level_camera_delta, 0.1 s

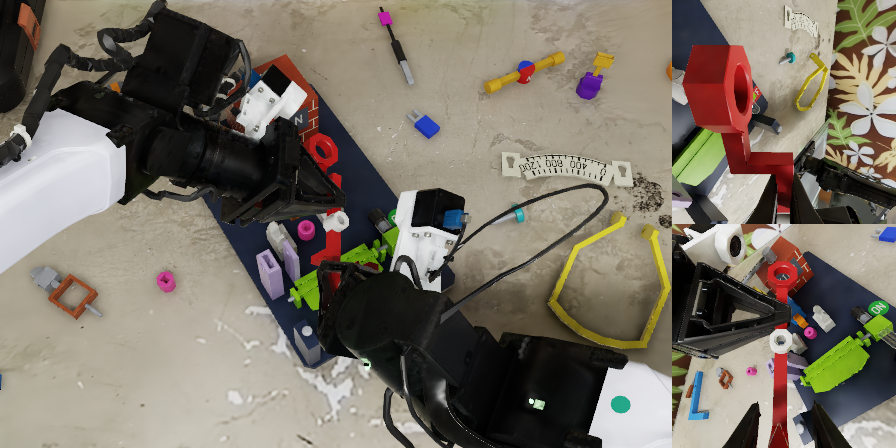R 20 554 232, -40 57 72, 83 56 2, 40. L 5 557 315, 82 58 1, 58 -82 -3, 9. Camera 709, 2 89 46, 100 -2 0

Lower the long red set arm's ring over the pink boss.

R489494509500498504501 L500500500500500500491
